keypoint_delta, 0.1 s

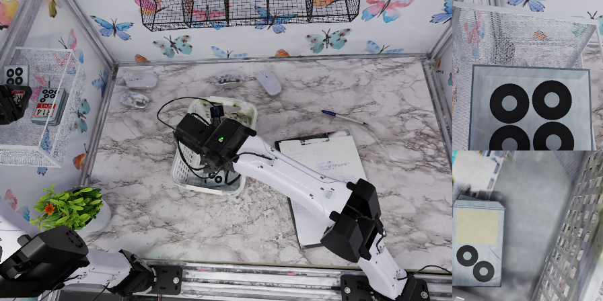R -69 685 300, -2 92 39, 99 -4 15, 75. L -489 450 359, 4 56 82, 100 -3 -2, 57. Camera 854, -10 90 42, 99 11 0

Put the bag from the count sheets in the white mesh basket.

R455514471495494514506501500 L502493494489497502512494504
